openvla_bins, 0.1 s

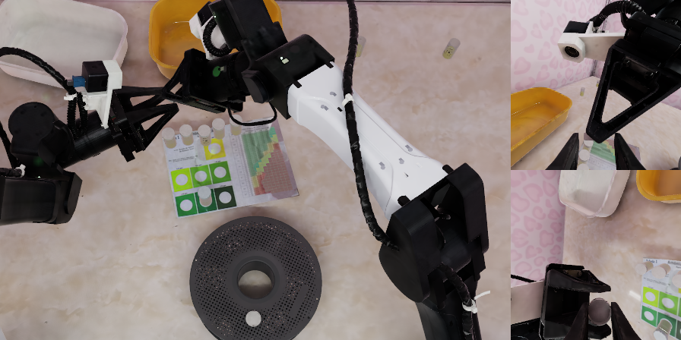R -117 -112 790, -76 10 65, 65 14 74, 22. L -134 -101 801, 89 -42 16, 44 72 -54, 35. Camera 877, 2 -38 -92

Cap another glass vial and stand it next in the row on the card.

128 128 128 128 128 128 0 129 129 128 127 128 128 95
